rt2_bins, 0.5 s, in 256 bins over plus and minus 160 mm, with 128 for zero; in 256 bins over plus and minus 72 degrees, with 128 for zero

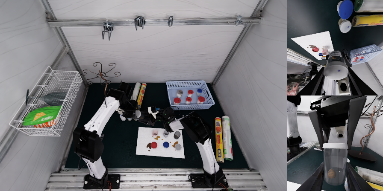R 342 86 139, -6 99 11, 100 6 6, 45. L 338 110 187, 7 -45 -89, 96 -20 18, 53. Camera -83 62 905, 62 0 -78, -1 -100 -1

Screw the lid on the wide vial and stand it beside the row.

0 128 128 128 128 128 128 168 128 125 122 128 128 128 127
